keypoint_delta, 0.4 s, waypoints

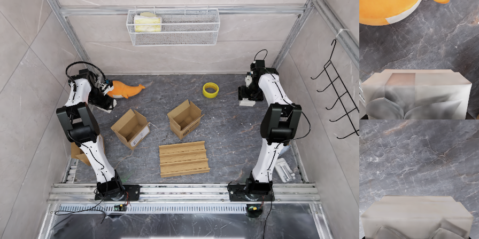R 348 799 599, 2 98 21, 100 0 -7, 72. L -405 827 581, 9 98 16, 92 -2 -40, 73. Camera 922, -1 86 51, 100 1 0

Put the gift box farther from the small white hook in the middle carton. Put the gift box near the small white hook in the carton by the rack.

R388452461490501444463502535 L544433470473502560470500452
